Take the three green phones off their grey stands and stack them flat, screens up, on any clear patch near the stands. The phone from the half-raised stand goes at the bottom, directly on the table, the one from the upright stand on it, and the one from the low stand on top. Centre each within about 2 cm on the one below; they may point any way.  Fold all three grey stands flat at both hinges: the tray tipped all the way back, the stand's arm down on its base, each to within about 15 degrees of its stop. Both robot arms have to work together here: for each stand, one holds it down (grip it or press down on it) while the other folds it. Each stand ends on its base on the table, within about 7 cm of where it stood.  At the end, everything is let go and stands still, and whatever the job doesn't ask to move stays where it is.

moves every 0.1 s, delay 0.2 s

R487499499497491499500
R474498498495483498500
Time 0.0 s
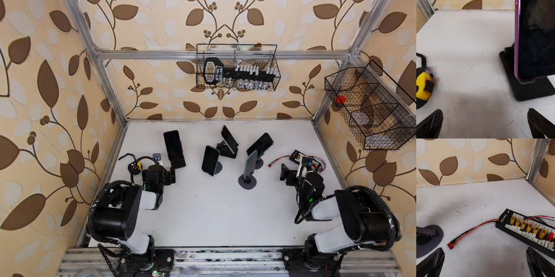C549 R599697382508525596599506491094 L447708386489551585599505509094

R458491494494472498500
R447486491494465497500
R438479480495458498500
R432476468495454498500
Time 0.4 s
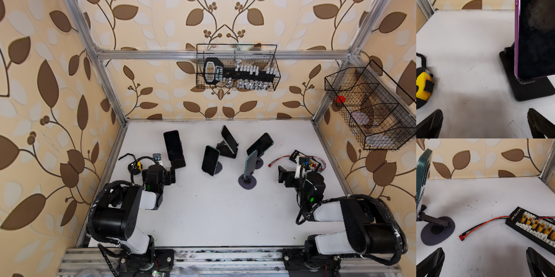C549 R592696381494529595600505505094 L447708386489551585599505509094

R436473460498456498500
R442471457500459499500
R455474463502468499500
R464475470503475500500
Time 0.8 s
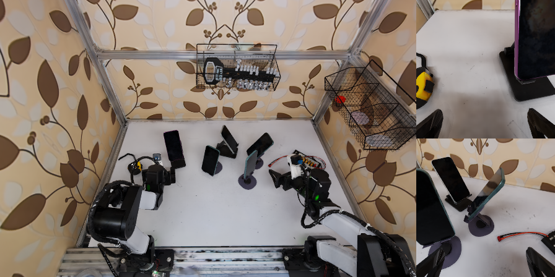C549 R576686373459528586590502543094 L447708386489551585599505509094

R470480483503482500500
R474482493504487500500
R476490504503491500500
R478494512502495501500
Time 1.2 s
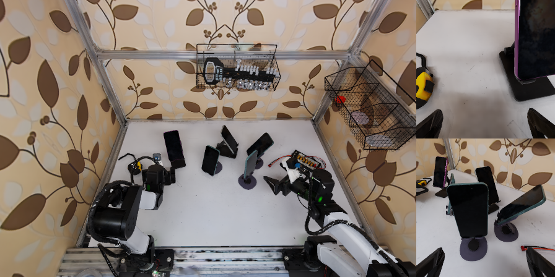C549 R566679365440526576579500562094 L447708386489551585599505509094

R482498513501496501500
R486499511501498500500
R492490508504499501500
R495484508505500501500
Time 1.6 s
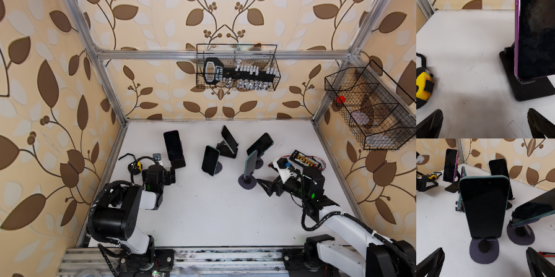C549 R559685366435531569573504568094 L447708386489551585599505509094

R498484508505501502500
R498484507505501502500
R498485506504500502500
R498486506504500501500
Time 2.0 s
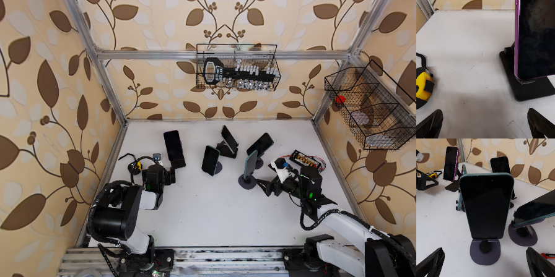C549 R558685366435531569573503568094 L447708386489551585599505509094

R498488505504500501500
R498492503
R499497501
hold
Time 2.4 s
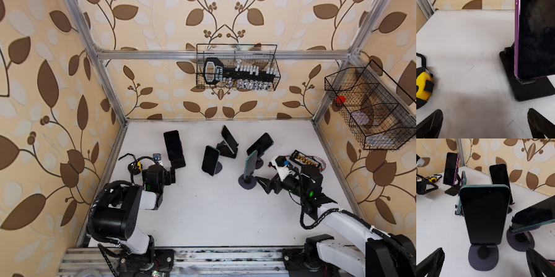C549 R557682367434528570573502568094 L447708386489551585599505509094

hold
hold
R497497506502500500500
R494495512504501501500
R489497516504500501500
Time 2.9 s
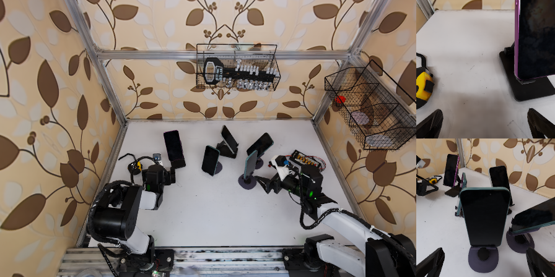C549 R557682368434528570573501568094 L447708386489551585599505509094

R487498518503500501500
R488498518
R488498516
R489499515
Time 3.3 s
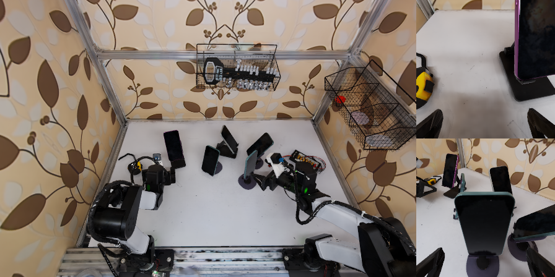C549 R553683372434527569572501569094 L447708386489551585599505509094

R488500514501501500500
R489500513
R489501511500500500500
R494501506
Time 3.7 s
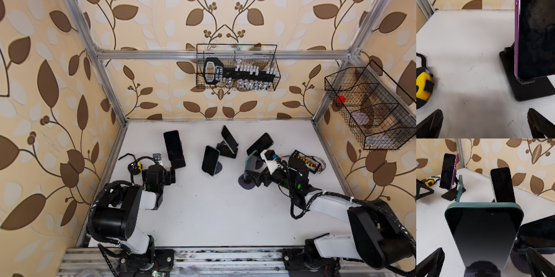C549 R549684377433527569572501569094 L447708386489551585599505509094

R498501503
hold
hold
hold
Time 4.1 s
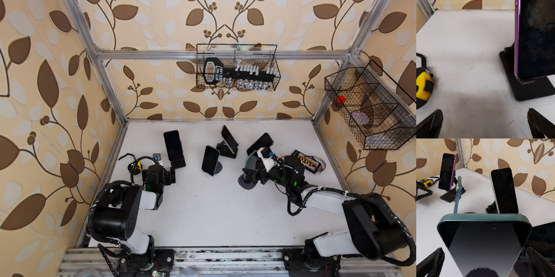C549 R547685379433528569572501569094 L447708386489551585599505509094

R500499500501500500460 L504494501498501501500
R500499500501500500460 L508489502495503502500
R500499500500500500460 L515481502492505503500
R500499499500500500460 L522474503490507504500
R500499499500500500460 L530469501487510505500
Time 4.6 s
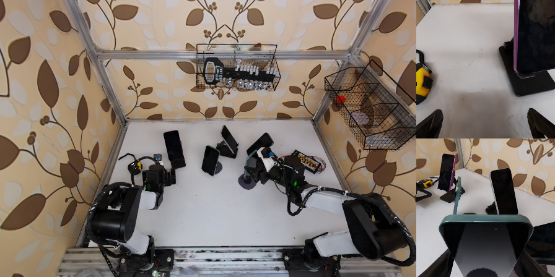C549 R547684379434528569572501569071 L448708385490555583599506508094

R500499499500500500460 L533470497484511507500
R500493497498500499490 L539467498482513508500
R500487494496500498490 L542465500482515508500
R504478490494500499490 L549460504486517506500
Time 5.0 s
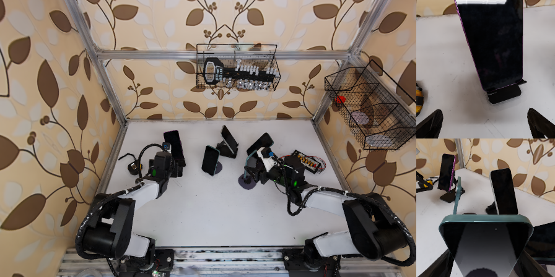C549 R547684379434528569572501569071 L459696388498561579600509496094

R507471487493500500490 L555460506489519505500
R515482478483505505490 L563462507494522502500
R521497469472509509490 L569461509498523499500
R526516457459515512490 L573461511504525496500
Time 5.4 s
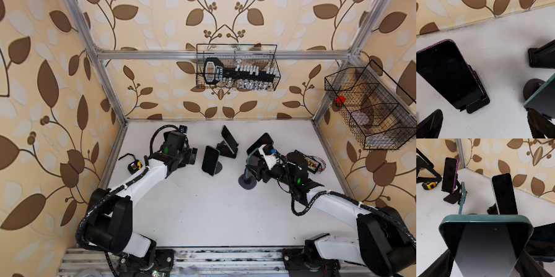C549 R548677376434531569573503569071 L477679393510567574597510477094

R528527450451519515490 L578460512509526493500
R528530443449522515490 L581463511513527490500
R530531440449525515490 L584462511516528486500
R529530438452526513490 L587462510519530484500
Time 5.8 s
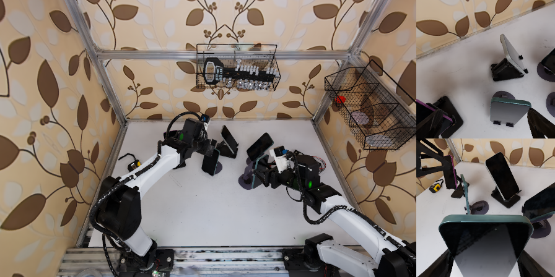C549 R556678362439548564580537548071 L503668397535563570587506451094

R529528436454526512490 L589462508520532483500
R524525443461523510490 L586469505518535483500
R521521450466521508490 L583475501516538485500
R514514465477514506490 L565488498511539489500
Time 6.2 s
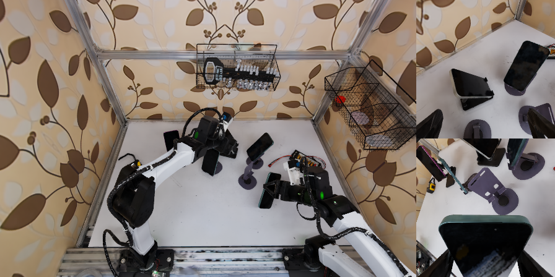C549 R563683347446563556581558513071 L525666399558552563573502431094

R509508478485510504490 L550498495507538493500
R505504488492505502490 L535506496504535496500
R503501493495503501490 L525511501502531498500
R502500496497501501490 L521517506501521499500
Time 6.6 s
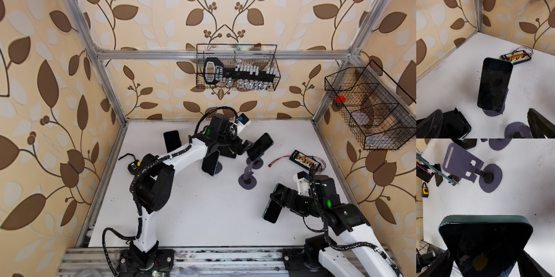C549 R567687338450570551577563490071 L545669399580544540545499411094

R501499497 L522521508501513500500
R501498497 L522519504500508500500
R500498497 L521514503501505500500
R500498498 L516503500502504499500
